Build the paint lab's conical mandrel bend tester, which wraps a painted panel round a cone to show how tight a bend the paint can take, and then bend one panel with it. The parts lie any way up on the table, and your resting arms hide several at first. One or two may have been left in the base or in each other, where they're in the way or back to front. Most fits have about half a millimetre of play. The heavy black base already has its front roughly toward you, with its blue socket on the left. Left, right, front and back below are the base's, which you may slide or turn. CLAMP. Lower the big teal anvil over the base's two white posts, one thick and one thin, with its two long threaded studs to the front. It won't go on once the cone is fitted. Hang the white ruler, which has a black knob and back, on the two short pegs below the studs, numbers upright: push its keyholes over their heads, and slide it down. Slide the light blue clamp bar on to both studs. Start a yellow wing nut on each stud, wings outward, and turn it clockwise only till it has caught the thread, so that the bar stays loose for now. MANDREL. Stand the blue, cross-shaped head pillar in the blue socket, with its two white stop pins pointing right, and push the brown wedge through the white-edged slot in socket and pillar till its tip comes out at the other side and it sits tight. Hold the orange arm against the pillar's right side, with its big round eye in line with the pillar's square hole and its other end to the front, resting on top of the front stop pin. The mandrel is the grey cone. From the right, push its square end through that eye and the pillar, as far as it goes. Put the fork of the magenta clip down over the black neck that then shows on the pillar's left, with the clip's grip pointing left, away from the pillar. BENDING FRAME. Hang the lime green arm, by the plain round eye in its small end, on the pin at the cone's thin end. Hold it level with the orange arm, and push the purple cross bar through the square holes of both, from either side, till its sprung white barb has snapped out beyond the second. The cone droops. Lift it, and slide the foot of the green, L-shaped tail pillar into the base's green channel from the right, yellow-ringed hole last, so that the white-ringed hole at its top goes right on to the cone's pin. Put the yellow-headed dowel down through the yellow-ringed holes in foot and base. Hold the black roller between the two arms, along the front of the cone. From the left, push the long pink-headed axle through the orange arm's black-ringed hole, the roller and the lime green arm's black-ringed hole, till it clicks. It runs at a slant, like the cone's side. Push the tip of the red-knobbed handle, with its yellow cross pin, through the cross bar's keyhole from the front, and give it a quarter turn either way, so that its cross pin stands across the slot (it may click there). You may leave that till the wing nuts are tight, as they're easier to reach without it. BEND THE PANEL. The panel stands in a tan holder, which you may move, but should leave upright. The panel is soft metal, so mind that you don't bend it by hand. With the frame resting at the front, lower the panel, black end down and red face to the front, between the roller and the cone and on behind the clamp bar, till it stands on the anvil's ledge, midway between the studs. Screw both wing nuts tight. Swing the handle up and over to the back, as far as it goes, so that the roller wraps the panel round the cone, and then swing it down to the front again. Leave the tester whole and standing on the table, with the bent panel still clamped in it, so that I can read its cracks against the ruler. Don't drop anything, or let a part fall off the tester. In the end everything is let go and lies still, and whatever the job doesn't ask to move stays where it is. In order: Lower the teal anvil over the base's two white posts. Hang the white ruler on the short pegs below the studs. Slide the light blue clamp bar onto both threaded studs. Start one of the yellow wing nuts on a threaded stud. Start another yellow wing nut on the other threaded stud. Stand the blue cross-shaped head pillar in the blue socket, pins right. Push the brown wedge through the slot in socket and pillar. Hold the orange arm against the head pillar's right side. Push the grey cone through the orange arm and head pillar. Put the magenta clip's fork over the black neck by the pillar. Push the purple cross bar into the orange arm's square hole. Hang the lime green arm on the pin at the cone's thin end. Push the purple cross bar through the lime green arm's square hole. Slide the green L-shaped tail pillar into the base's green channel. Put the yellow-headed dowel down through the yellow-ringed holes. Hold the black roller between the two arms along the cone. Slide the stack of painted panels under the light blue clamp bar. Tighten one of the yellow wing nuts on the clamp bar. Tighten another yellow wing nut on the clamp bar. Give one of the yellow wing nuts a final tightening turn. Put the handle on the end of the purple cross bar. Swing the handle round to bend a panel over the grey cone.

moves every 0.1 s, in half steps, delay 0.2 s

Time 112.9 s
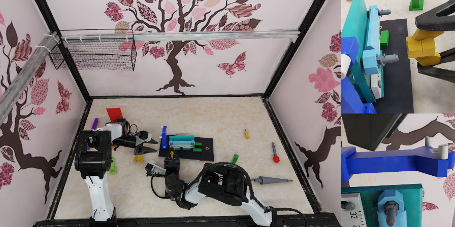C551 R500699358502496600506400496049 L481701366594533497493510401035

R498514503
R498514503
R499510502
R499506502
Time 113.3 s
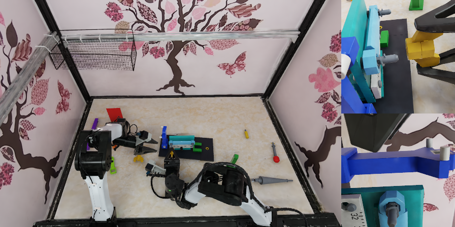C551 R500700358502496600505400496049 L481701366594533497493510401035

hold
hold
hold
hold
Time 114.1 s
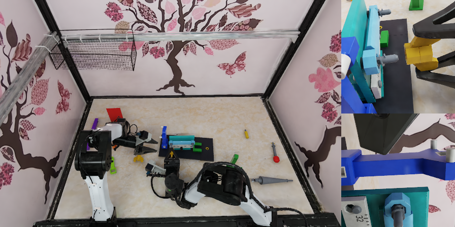C551 R500701358501496600506400496049 L481701366594533497493510401035

R496498502
R496498500
R497496501
R498496499
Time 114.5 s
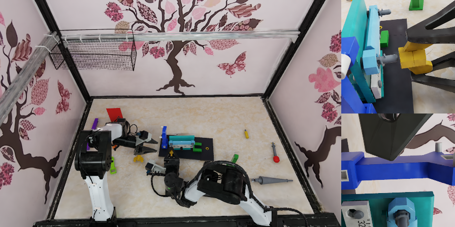C551 R500702360500497600506400497049 L481701366594533497493510401035

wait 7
R498498503
R498500508500498500490
R498500511
R499500513
R502500515
R502500515
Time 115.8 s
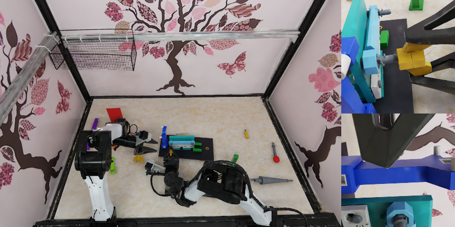C551 R499701360500497600506400497049 L481701366594533497493510401035

R501500510
R501500505
hold
hold
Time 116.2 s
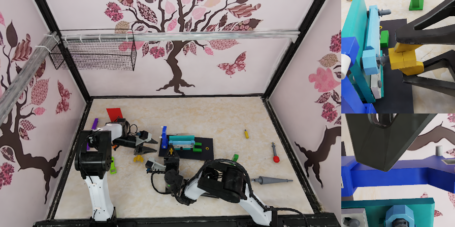C551 R499701362500497600506400497049 L481701366594533497493510401035

R505500503501500503490
R508500502500498504490
R508500502
R509500501
R508500498
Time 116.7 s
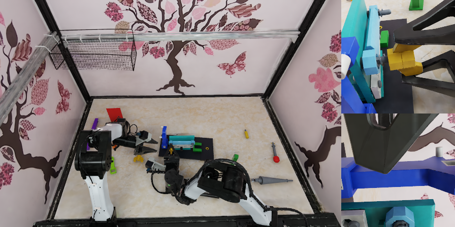C551 R499701363499497600507400497049 L481701366594533497493510401035

R508500498
R508500498
R508498498
R507496500
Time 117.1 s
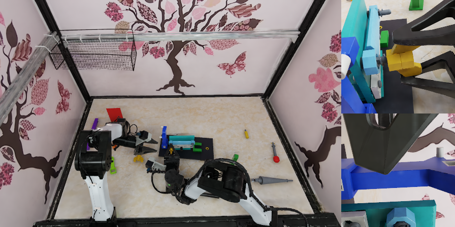C551 R499702363499498600507400498049 L481701366594533497493510401035

R507496500
R506496501
R504496500
R503496499
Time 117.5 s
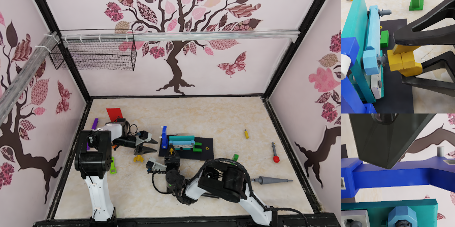C551 R500702362497498600508400498049 L481701366594533497493510401035

R502498501
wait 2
R500502504501502498490
R496508507
R495510509
R496506510502502497490
R498502508505502496490
R499502509504502498490
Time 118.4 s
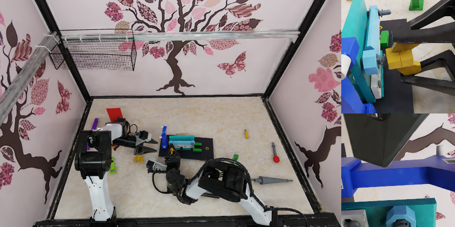C551 R500701363498497600508400498049 L481701366594533497493510401035

R501502510
R499504509
R500506507
R500506507
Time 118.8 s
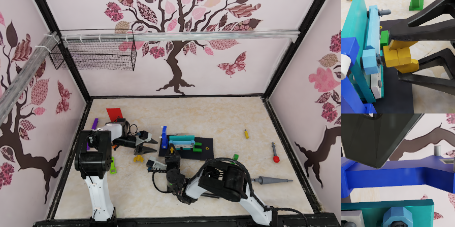C551 R500701363498497600507400497049 L481701366594533497493510401035

R500506507
R500506507
R499506506
R500506504
R501504503
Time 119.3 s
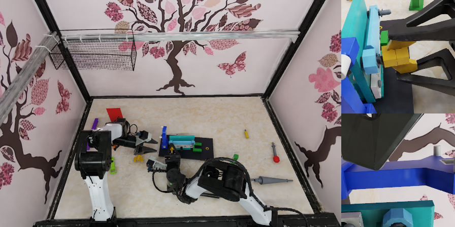C551 R500701364498496600507400496049 L481701366594533497493510401035

R501504503
R501504503
R501504503
R501504503
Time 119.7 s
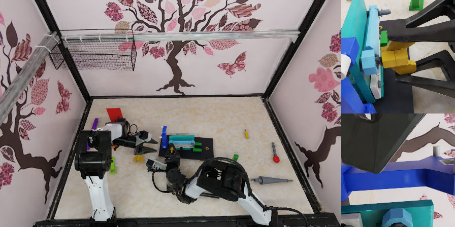C551 R500701364498495600508400495049 L481701366594533497493510401035

R501504503
R501504503
R501504503
R501504503
R502504501
R501502503497502512490
R501500505494502525490
R501500505495502539490
R502500504495500546490
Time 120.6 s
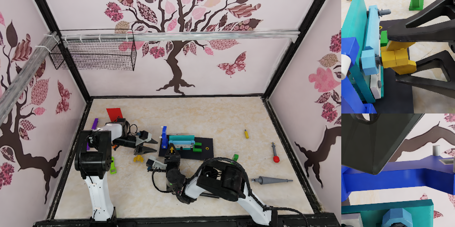C551 R500701364499495600510401496049 L481701366594533497493510401035

R502500504495498577490
R502500504494496602490
R502500504495496623490
R502500504493496634490
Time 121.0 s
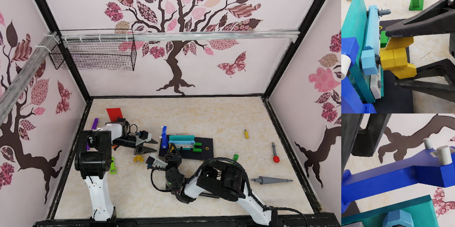C551 R500701364501496600537407496049 L481701366594533497493510401035

R504498505495496640490
R504500505493496641490
R504500505494496644490
R506500506494496644490
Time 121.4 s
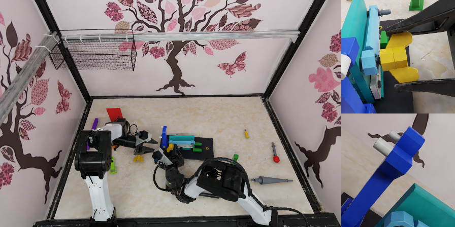C551 R500701364502498600585448498049 L481701366594533497493510401035

R506500506494496644490
R506500506494496644490
R507500504494496644490
R507500504494496644490
